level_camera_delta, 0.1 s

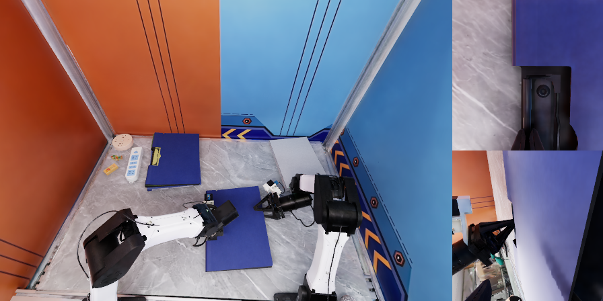R 138 783 362, -92 37 -11, 37 93 0, 55. L -59 817 313, -7 93 37, 100 5 6, 6. Camera 835, 1 76 65, 100 -1 0

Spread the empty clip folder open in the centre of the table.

R496481504504502503501 L500500500500500500494
